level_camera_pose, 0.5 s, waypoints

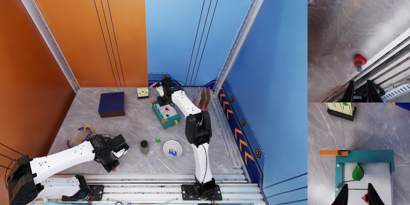R 59 752 648, -22 87 44, 90 0 44, 30. L -225 798 249, -6 100 2, 68 5 -73, 19. Camera 879, 0 76 65, 100 0 0
R515688412478587544590500544030 L444699312494600502568505427019

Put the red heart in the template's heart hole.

R515688412478587544590500544029 L444705313498600502567503426019
